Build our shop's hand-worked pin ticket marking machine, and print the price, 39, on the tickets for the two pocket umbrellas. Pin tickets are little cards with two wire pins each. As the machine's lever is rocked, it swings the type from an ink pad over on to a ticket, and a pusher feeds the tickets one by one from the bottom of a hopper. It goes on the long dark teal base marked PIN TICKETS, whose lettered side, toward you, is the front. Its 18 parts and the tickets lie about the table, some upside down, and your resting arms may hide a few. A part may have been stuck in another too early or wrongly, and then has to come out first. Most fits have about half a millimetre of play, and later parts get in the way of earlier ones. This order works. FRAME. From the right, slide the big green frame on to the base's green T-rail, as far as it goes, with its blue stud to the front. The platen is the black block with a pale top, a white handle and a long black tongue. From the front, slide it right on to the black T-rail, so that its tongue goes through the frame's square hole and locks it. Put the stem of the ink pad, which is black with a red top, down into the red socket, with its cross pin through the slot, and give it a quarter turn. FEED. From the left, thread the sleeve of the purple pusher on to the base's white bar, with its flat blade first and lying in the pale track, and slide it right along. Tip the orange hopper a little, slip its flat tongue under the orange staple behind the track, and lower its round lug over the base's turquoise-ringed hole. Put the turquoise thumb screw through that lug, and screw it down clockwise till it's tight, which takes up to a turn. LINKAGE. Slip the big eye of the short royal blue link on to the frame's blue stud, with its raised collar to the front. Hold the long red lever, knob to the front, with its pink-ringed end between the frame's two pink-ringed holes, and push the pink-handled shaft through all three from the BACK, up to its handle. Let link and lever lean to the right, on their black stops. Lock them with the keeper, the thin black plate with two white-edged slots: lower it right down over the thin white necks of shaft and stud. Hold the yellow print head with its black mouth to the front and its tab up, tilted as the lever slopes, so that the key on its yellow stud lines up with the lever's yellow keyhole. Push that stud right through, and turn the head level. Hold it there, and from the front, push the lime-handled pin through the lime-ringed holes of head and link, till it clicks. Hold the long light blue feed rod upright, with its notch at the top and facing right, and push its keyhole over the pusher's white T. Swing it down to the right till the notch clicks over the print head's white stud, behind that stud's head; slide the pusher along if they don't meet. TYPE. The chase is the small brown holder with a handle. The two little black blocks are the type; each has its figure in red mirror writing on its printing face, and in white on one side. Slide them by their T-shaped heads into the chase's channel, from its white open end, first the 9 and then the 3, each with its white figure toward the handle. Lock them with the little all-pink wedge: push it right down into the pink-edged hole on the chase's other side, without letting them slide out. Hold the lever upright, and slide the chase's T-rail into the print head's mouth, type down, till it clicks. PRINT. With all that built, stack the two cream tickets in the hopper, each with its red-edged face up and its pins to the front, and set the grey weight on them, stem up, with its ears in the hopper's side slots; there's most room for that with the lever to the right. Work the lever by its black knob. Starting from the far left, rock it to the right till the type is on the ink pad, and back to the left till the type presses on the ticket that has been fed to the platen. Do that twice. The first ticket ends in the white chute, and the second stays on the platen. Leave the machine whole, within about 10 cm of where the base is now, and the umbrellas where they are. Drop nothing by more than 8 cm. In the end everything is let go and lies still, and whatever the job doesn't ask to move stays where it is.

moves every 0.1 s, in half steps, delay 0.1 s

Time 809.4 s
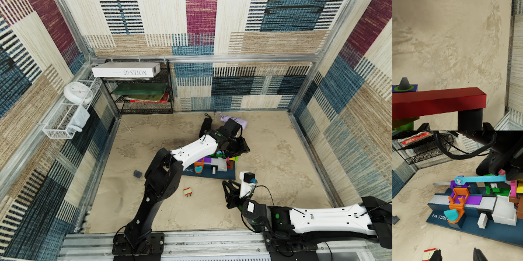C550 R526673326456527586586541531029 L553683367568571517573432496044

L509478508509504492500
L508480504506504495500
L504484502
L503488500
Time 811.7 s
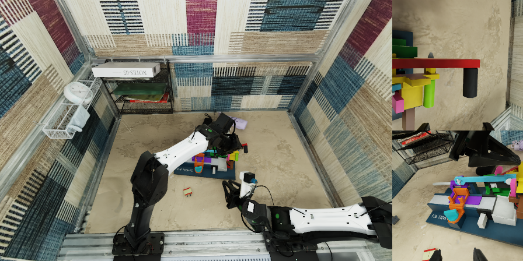C550 R526673326456527586586541531029 L539673362561577519579438499044

L420528455490480535500
L414532447490480537500
L407528443490480537506
L404526445491480539506
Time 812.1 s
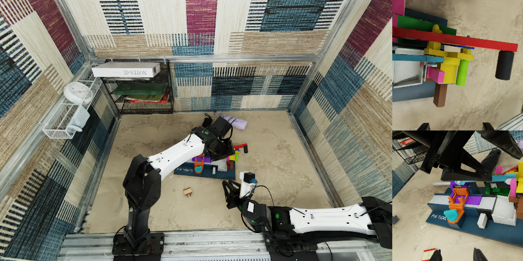C550 R526673326456527586586541531029 L530675356549585520586449506047

L401528445491480539500
L395528444492480541500
L393530444494480542500
L394526446495482541500
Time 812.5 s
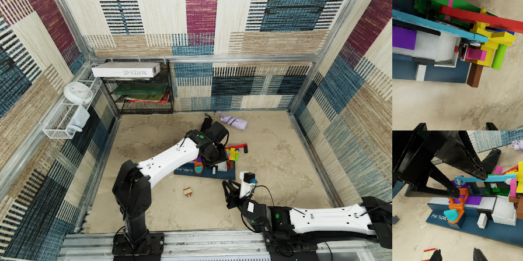C550 R526673326456527586586541531029 L518676348535591521591462514050

L395528447498482541507
L392532447499482543507
L402532455500484537500
L405546459500484537500
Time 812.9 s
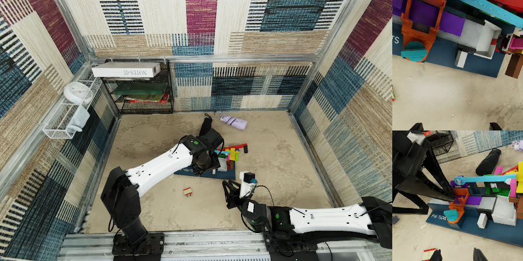C550 R526673326456527586586541531029 L506677341521595522595475519056

L408558463501486536500
L415564462500488534500
L425568467502490530500
L438562476502490524500
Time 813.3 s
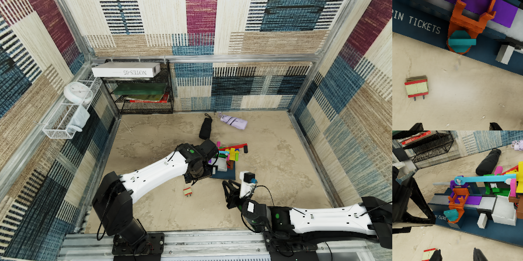C550 R526673326456527586586541531029 L495685335507597521597488523056

L448558481504492520500
L458546488504492517500
L463538490504494515500
L465532490503494513500
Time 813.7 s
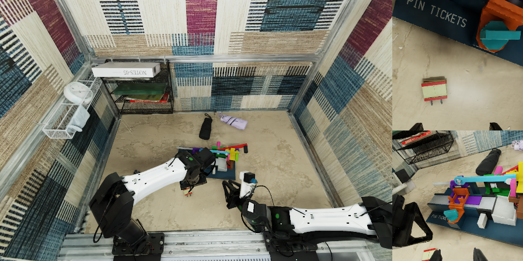C550 R526673326456527586586541531029 L491692333502598521597493525056

L464530488503494513500
L464528488503494513500
L464526488503494513500
L467520489503496513500
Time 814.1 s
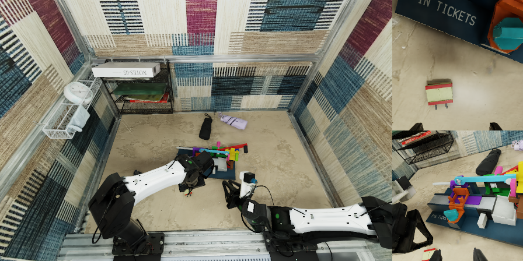C550 R526673326456527586586541531029 L489696332500598521597494525056

L468520487502496514500
L468520487502496514500
L464522486500496516500
L466520487500496513500
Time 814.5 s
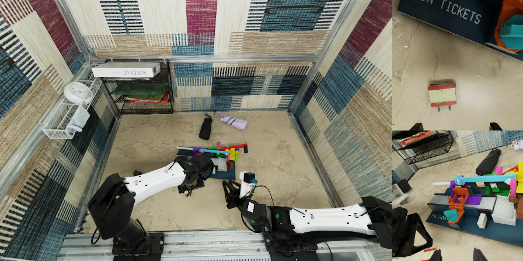C550 R526673326456527586586541531029 L488697331499598522597496525056

L470516489500496513500
L472512492502496512500
L474512494502496512500
L472512492502496512500
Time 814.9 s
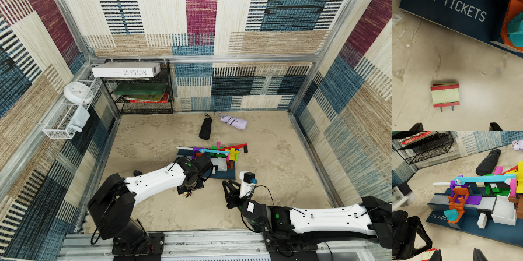C550 R526673326456527586586541531029 L488698331499598522597496525056

L472512492500496513500
L475510492501496510500
L485504494501498507500
L489502496
